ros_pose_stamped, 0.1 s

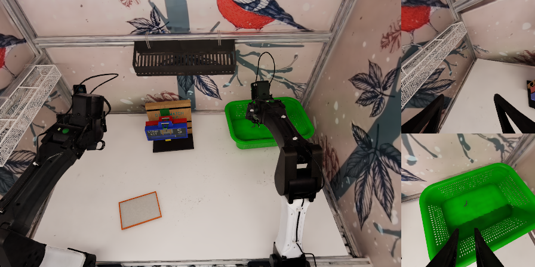R 552 -306 178, 62 -20 -75, -30 -95 1, 23. L 398 330 335, 70 57 -44, 45 -82 -35, 83. Camera -116 -58 876, 63 0 -77, -2 -100 -1
right_pose: {position: {x: 0.5520, y: -0.3061, z: 0.1783}, orientation: {x: 0.926, y: -0.142, z: 0.346, w: 0.056}}
right_gripper: {position: 0.0235}
left_pose: {position: {x: 0.3982, y: 0.3304, z: 0.3349}, orientation: {x: -0.839, y: -0.119, z: -0.454, w: 0.275}}
left_gripper: {position: 0.0832}

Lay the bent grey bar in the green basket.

finished: true
